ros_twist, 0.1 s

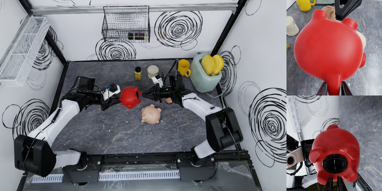R 309 -39 212, 8 96 -27, -4 -27 -96, 9. L 284 104 206, 23 -78 -58, -96 -27 -1, 21. Camera -109 -23 915, 51 -1 -86, -3 -100 0

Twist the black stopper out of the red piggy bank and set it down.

right_twist: {linear: {x: 0.013, y: 0.023, z: -0.015}, angular: {x: 0.01, y: -0.07, z: 0.07}}
right_gripper: {position: 0.009}
left_twist: {linear: {x: 0.000, y: 0.000, z: 0.000}, angular: {x: 0.00, y: 0.00, z: 0.00}}
left_gripper: {position: 0.000}
